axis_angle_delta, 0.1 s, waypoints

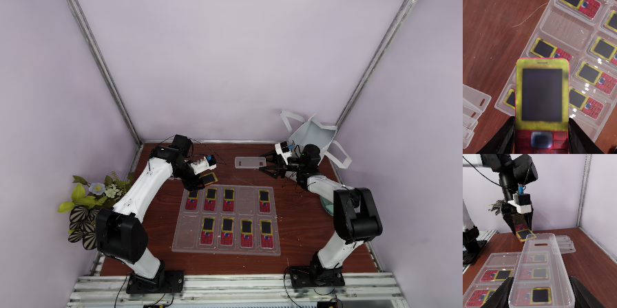R 365 -106 266, 8 100 -1, 100 -8 -5, 55. L 318 148 209, 18 -41 -90, -92 -40 0, 52. Camera -127 56 903, 65 -5 -76, -4 -100 3

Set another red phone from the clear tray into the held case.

right position: 0.0 2.5 -4.4; rotation: 0.07 -0.97 -0.22 2.1; gripper: 1.3
left position: -0.9 1.7 1.5; rotation: -0.18 -0.17 -0.97 11.0; gripper: 1.1
